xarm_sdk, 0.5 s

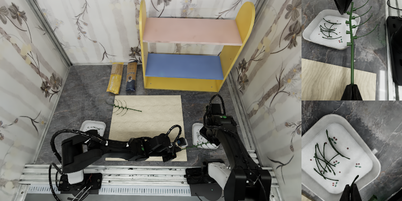R 164 -343 68, 10 -16 -98, -75 -66 3, 3. L 115 -177 59, 12 -79 -60, -99 -14 -2, 4. Camera -123 -50 894, 54 0 -84, -4 -100 -3
right.set_servo_cartesian([164.0, -342.5, 68.2, 178.2, -10.7, -48.5])
right.set_gripper_position(23)
left.set_servo_cartesian([115.1, -176.7, 59.3, -178.3, -53.4, -83.3])
left.set_gripper_position(37)

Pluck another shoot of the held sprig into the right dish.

right.set_servo_cartesian([269.0, -365.5, 96.0, 180.5, -10.4, -48.3])
right.set_gripper_position(0)
left.set_servo_cartesian([114.6, -177.3, 59.4, -178.4, -53.4, -83.6])
left.set_gripper_position(0)
